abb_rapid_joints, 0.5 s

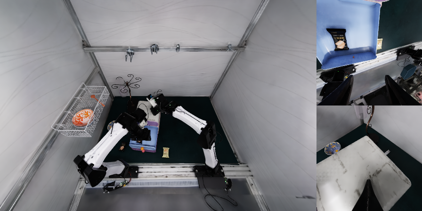R joints 46 120 116 -39 0 0, 403 107 240, 51 52 -68, 71 -70 0, 0. L joints -34 73 79 -88 17 -26, 155 147 237, -5 -32 -94, -14 -93 33, 66. Camera -111 63 903, 64 -1 -77, -1 -100 0
T_ROB_R: MoveAbsJ [45.6,119.7,115.7,-39.0,-0.3,-0.2], vmax, fine, tool0;
T_ROB_R: g_MoveTo 0.0;
T_ROB_L: MoveAbsJ [-34.0,72.9,79.1,-87.6,16.7,-25.9], vmax, fine, tool0;
T_ROB_L: g_MoveTo 66.1;

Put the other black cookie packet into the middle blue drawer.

T_ROB_R: MoveAbsJ [45.7,120.3,115.4,-39.1,0.1,-0.1], vmax, fine, tool0;
T_ROB_L: MoveAbsJ [-7.2,58.1,66.8,-74.3,-1.2,3.4], vmax, fine, tool0;
T_ROB_L: g_MoveTo 66.4;
